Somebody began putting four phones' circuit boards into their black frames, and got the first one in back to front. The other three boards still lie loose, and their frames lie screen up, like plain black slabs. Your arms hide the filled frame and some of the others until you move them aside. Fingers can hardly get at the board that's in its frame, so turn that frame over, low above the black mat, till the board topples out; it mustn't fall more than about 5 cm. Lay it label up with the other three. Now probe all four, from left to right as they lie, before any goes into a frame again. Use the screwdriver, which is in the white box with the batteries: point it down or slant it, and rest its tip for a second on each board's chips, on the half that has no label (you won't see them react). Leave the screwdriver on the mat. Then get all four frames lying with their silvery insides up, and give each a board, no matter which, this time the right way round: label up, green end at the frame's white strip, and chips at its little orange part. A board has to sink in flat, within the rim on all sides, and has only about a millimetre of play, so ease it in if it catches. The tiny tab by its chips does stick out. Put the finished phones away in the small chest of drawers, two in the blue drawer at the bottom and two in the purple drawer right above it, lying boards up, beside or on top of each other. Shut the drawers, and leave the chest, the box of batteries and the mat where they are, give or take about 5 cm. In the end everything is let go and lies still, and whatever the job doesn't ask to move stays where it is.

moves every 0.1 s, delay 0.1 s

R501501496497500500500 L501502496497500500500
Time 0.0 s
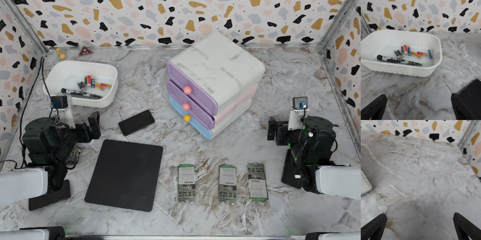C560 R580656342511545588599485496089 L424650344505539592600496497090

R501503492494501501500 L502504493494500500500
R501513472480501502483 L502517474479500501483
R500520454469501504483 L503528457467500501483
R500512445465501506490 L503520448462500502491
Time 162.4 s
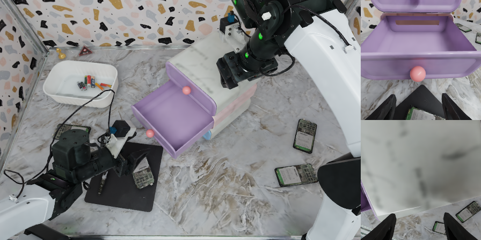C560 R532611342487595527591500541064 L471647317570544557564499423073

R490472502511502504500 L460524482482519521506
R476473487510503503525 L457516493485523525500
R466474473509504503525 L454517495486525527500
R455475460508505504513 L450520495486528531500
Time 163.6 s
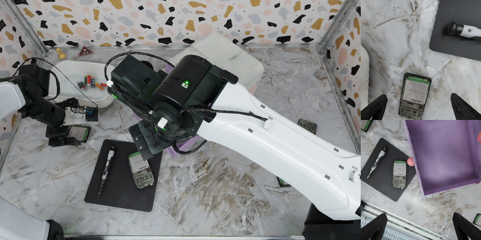C560 R486618302488595528589498545088 L416661335514599510500510401089

R437545495506509513500 L463521507492514520500
R445551505507509514500 L479523502494509512500
R449553511507508514500 L488524502496505506500
R460554518507507513500 L494522499496502503500
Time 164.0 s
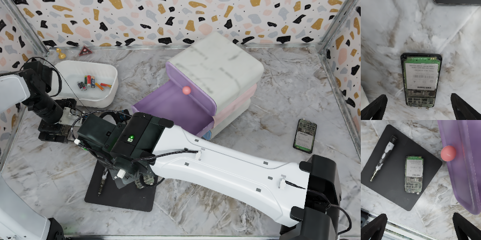C560 R475638297489596527590498543088 L408666338501600506489506401089

R466554524507506512500 L497523493494501502500
R475545523507506510500 L499520489493500501500
R480537522507505509500 L499516487492500501500
R484523519507504509500 L499512489493500501500
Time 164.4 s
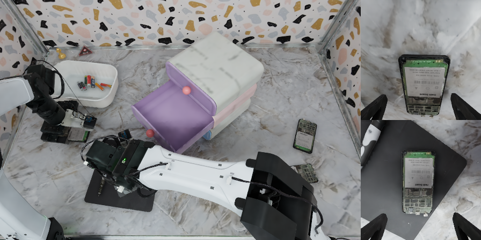C560 R471662297491596527591497541088 L407670339500600507487506401089

R487514517506504508500 L499510489493500501500
R488507516506504507500 L499510490493500501500
R489504515506504507500 L499510489493499501500
R492500514505504506500 L499510489493499501500
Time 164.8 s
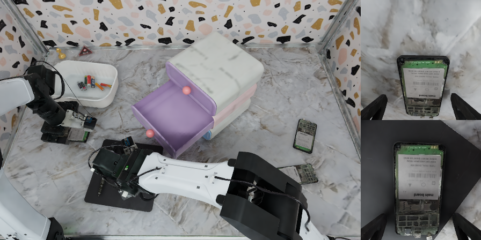C560 R470671298491596527591497541088 L407670338500600506487506401089

R494501513505504505500 L499509490493499501500
R494501513505504505500 L500508490494499500500
R494501514505504505500 L500504492496500500500
R494501514505504505500 L500501495
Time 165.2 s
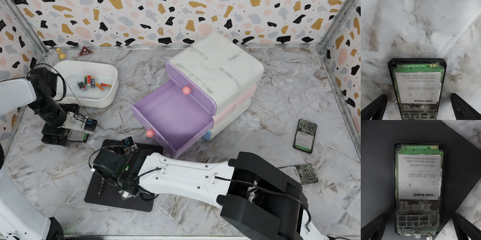C560 R470671298491596527591497541088 L407672337499600502487502401089

R493501513504504504500 L500501496
R493501513504504504500 L500501497
R493501513504504504500
R494501513504504504500
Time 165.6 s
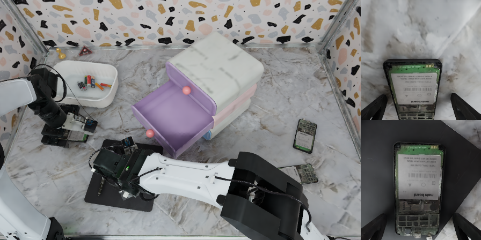C560 R470671298491596527591497541088 L407672336499600501486501401089

R493500513504504504500
R493500513504504504500
R494501514505504504500
R493501514505504504500
R493501513504504504500
R494501514504504504500
R498499502504504504500 L500500500500500500460
R503497491504504504500 L501500500500500500460
R505492493504504503500 L501500501500500500478
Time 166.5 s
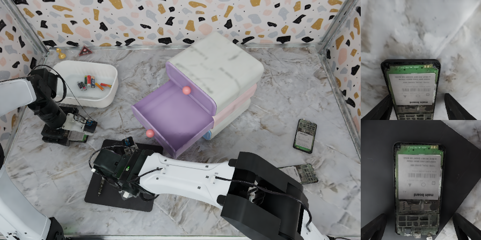C560 R470671298489595529592499540088 L407672335499600500487500401057

R506486498503503501500 L501500502500500500492
R501482504501502500484 L501500502500500500492
R497479509500501501484 L501500502500500500492
R492481515501501502491 L501499501500500500460
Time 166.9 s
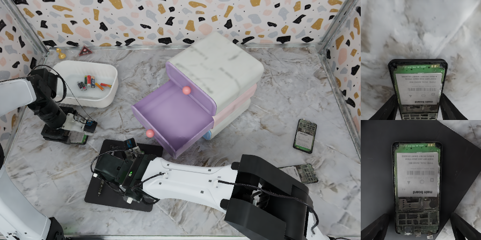C560 R472671296491595530592497538073 L407672335499600500487500401057

R484484520503501506500 L501498501
R484490518503501506500 L501491499
R488493516503502506500 L501485497499500500490
R488489515503502507500 L502476495498500499490
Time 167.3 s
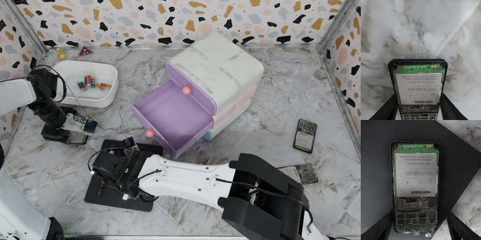C560 R471671297493595529592495539073 L407672335499600500487500401057

R487488514503502507500 L502467495
R487488514503502507500 L500465502501500500490
R487488514503502507500 L500466508505500501490
R487488514503502507500 L500473508506500501490
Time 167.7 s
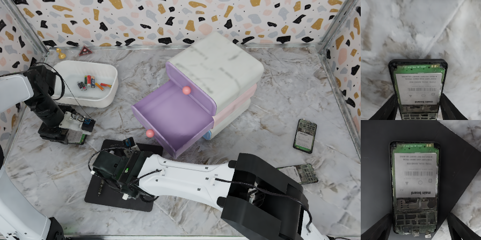C560 R471671297493595529592495539073 L407667334500600496486496401057

R487488514503502507500 L500478506505500501490
R488488513503502507500 L500482505504499501490
R491490509502501505500 L500482505504499501490
R494493504502500503500 L500483506505500501490
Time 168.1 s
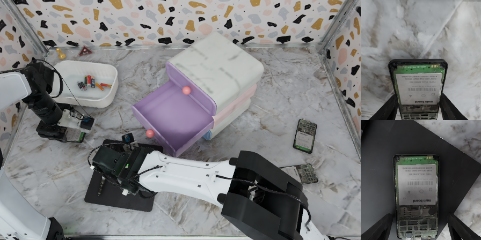C560 R469669301489594531593499537073 L407666334500600496487496401057

R496495501 L499483506505500501490
R499496500 L499485506505500501490
R500497499 L499489504503500500490
R500497499 L500496502
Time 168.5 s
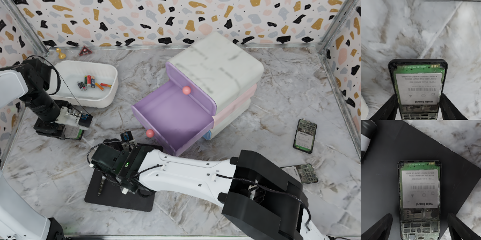C560 R468669301488594532593499537073 L407662336499600501487501401057

R500497500
R500497499 L501502499
R500497500 L501502500
R500497500 L501502500
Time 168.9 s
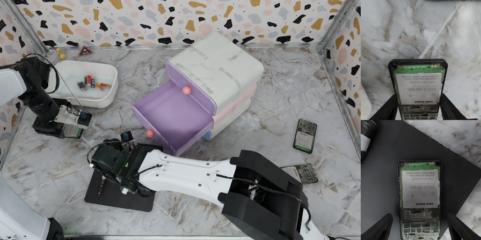C560 R468669301488594532593499537073 L407661336499600501487500401057

R500497501 L501502500
R500497501 L501502500
R501497501
R500497501
R500497500
R500497500
R500498500
hold
R500501498
R499503497500499501500
R499505497
R499508497
R500509497
R502510496
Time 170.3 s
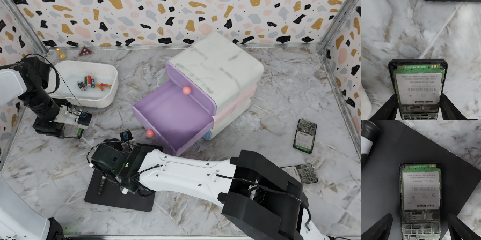C560 R468669302487594533593500537073 L407662336499600501487500401057

R502509496
R503509496
R502508496
R503508496
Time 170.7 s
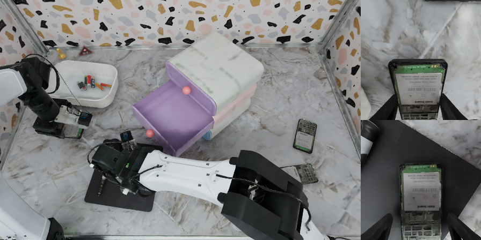C560 R468669302487594533593500537073 L407662336499600500487500401057

R502507496
R501504497
R499502498
hold
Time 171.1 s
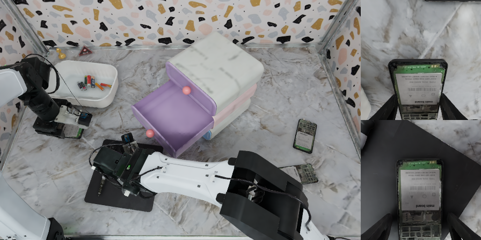C560 R468670301487594533593500538073 L407662336499600500487500401057

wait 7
R501499499
R501497499
R502495500
R503492502
R503493502
R502494503
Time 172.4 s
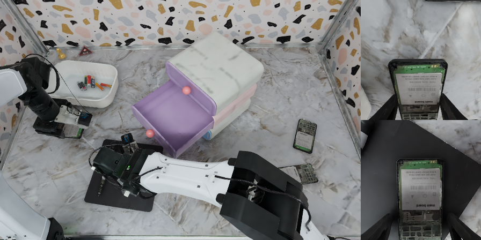C560 R468671301487594532593499538073 L407662336499600500487500401057

R501497503
R500500502
R500501502
R500502502
R500501502
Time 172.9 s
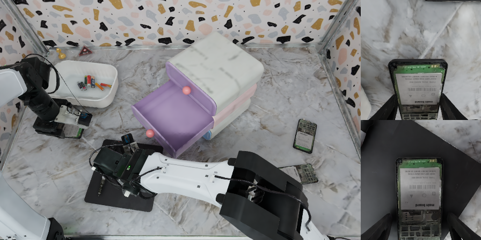C560 R469671301488594532592499538073 L407662336499600500487500401057

R500500502
R500500502
R500500502
R500500502
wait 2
R499500501499500500475
R499500501499500500475
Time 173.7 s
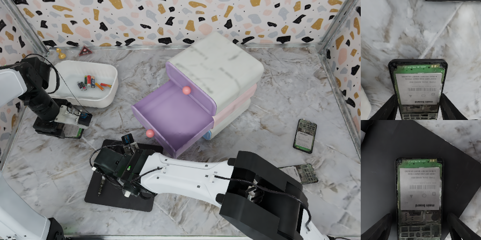C560 R468671301487594532592500538061 L407662336499600500487500401057

R500500501499500500487
R500500501499500500492
R500499501499500500460
R500498500499500500460
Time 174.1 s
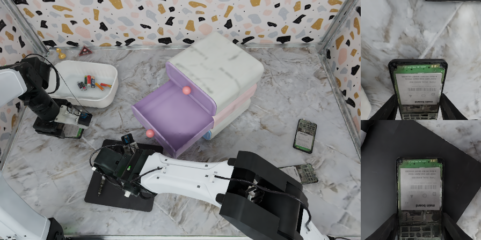C560 R468671301487594532592500538057 L407662336499600500487500401057

R502492500499500499460
R504487499499500498490
R508475495498500496490
R512465491498500494490
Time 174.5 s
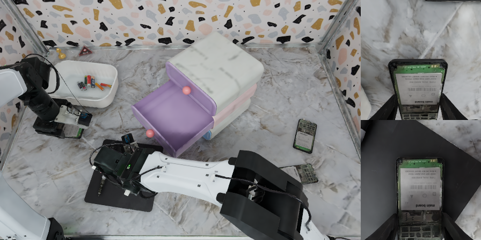C560 R469670300489595530592499539057 L407662336499600500487500401057

R514450484499498495490
R517438476499496497490
R523431465499493498490
R526429454498490499490
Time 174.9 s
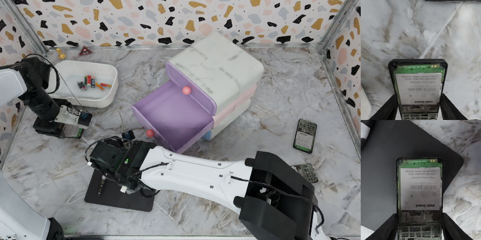C560 R474657296492596527591496541057 L407662336499600500487500401057

R533435448498486499490
R541443447497484498490
R551461453496482497490
R555473459496480497490
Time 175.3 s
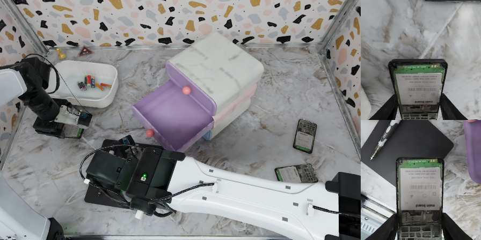C560 R481638282485596524585500553057 L407662336499600500487500401057

R560493473497479498490
R561507484498478500490
R560525498498479500490
R557535511499481500490
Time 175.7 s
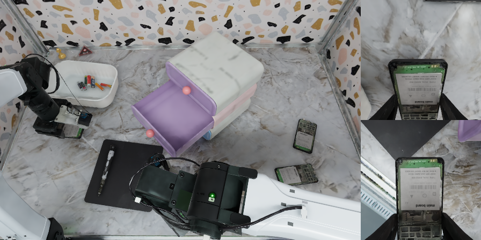C560 R506637273484598515572501570057 L407662336499600500487500401057

R553537516499483498490
R551534514499484497490
R541508510499488497490
R533485507499492497490
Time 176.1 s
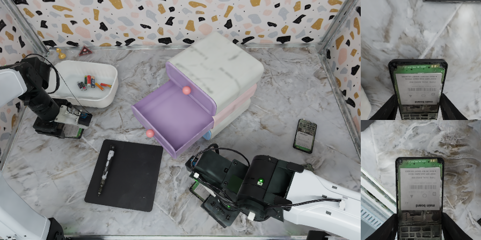C560 R524648277488599510566500575057 L407662336499600500487500401057

R512456512501497500490
R498438518503501502490
R477434532506504505490
R468444542506507505490
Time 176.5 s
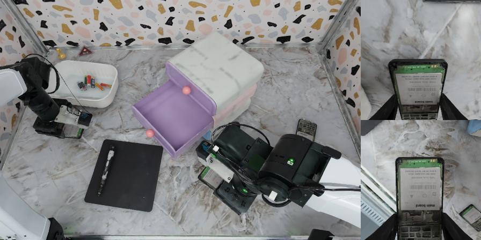C560 R524630285482597516565499576057 L407662336499600500487500401057

R461466552504508503490
R456478558504509503490
R452489562504509503490
R450496563504509504490
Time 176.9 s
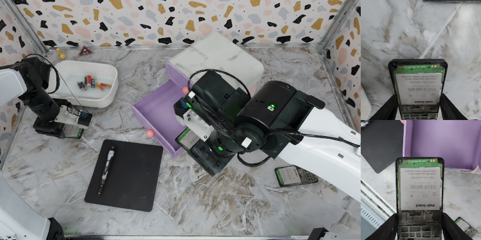C560 R509621303479596520569500572057 L407662336499600500487500401057

R454504562505508504490
R457508560505508504490
R469512551506506504490
R478514545506505505490
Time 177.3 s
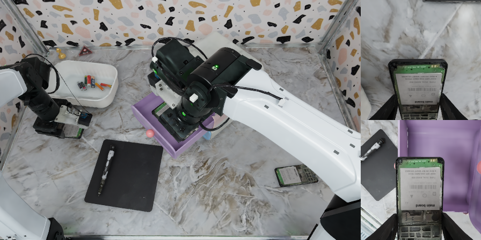C560 R495624321477594524573501568057 L407662336499600500487500401057

R492518533506504504490
R497520527506503504490
R498528518504502502490
R498531513504501502490
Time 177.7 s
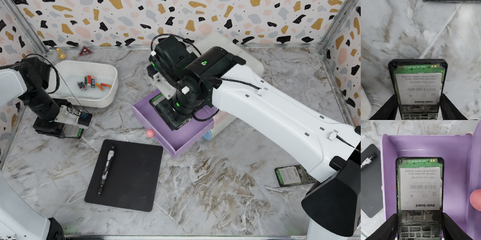C560 R495632328476594526575501566057 L407662336499600500487500401057

R496530510504500502490
R495530509504500502490
R494526507504500502490
R494525505503500502490
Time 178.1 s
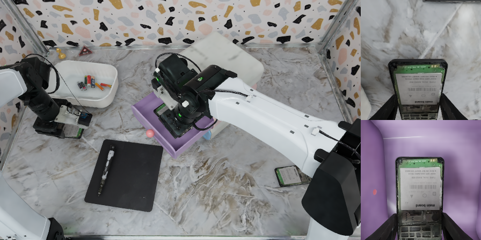C560 R496643328477594526575500566057 L407662336499600500487500401057

R496522503
R498519502502500500490
R498513502501501500490
R498508502
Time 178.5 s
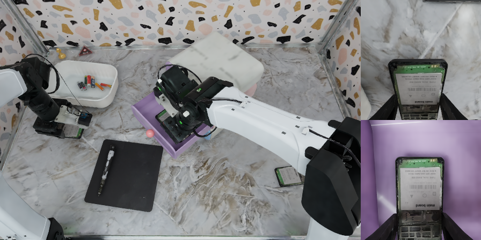C560 R496649328477594525575500566057 L407662336499600500487500401057

R498507502
R499507501
R499505501
R498504502
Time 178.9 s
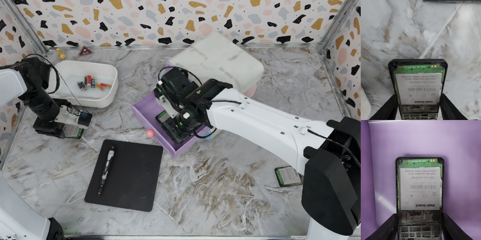C560 R496649328477594525575500566057 L407662336499600500487500401057

R498503502
R498503502
R499503501
R499503500
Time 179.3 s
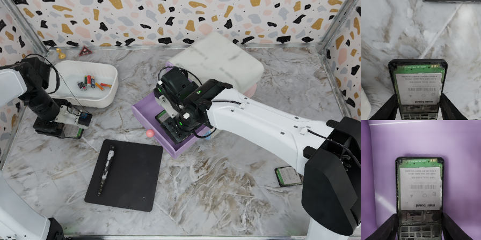C560 R496649328477594526575500566057 L407662336499600500487500401057

R500503500
R500502501
hold
R501502500
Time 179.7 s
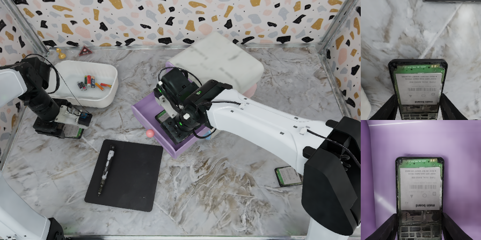C560 R496650328477594527575500566056 L407662336499600500487500401057

hold
hold
hold
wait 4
R500500500500500499514
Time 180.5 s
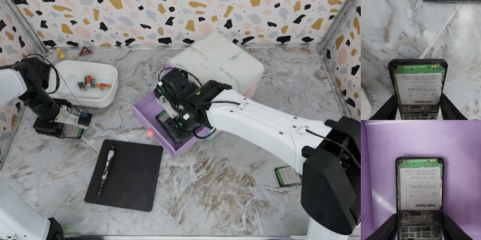C560 R496650328477594527576500565056 L407662336499600500487500401057

R500500500500500499510
R500498500500500499509
R500496500
R503489497498500498500 L502497494
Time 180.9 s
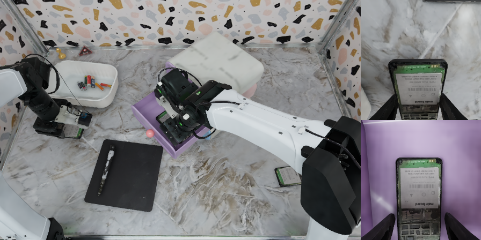C560 R496650328478594527576499565066 L407662336499600500487500401057

R506482494496500497500 L504494488
R508470492495500496500 L510484468498501500490
R510462489495500495500 L514470454498502500490
R507457487496500496500 L521457440498503500490
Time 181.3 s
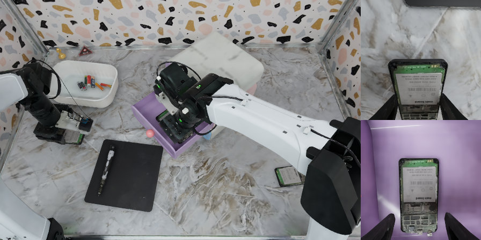C560 R497645328479594526576499565066 L408662329500600497486497401057

R504454487497500496500 L526454431498503500490
R504455483499505497500 L531458426496503500490
R503458478501509498500 L534462424495503500490
R518470466500521498523 L539468429496502500490
